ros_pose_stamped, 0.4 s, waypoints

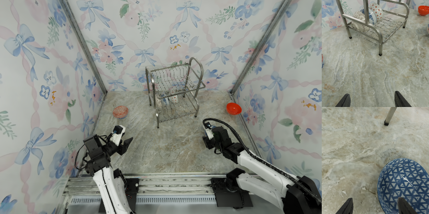R 259 -218 98, 69 9 -72, 36 -90 23, 56. L 203 265 211, 76 -50 -41, -55 -83 0, 55. Camera -125 87 877, 63 -1 -78, -1 -100 1
right_pose: {position: {x: 0.2594, y: -0.2181, z: 0.0984}, orientation: {x: 0.901, y: 0.216, z: 0.375, w: 0.040}}
right_gripper: {position: 0.0564}
left_pose: {position: {x: 0.2029, y: 0.2651, z: 0.2112}, orientation: {x: 0.803, y: -0.243, z: 0.522, w: 0.156}}
left_gripper: {position: 0.0552}

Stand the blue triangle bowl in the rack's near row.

right_pose: {position: {x: 0.2673, y: -0.2234, z: 0.1092}, orientation: {x: 0.892, y: 0.209, z: 0.395, w: 0.061}}
right_gripper: {position: 0.0559}
left_pose: {position: {x: 0.2029, y: 0.2651, z: 0.2112}, orientation: {x: 0.802, y: -0.243, z: 0.523, w: 0.156}}
left_gripper: {position: 0.0558}
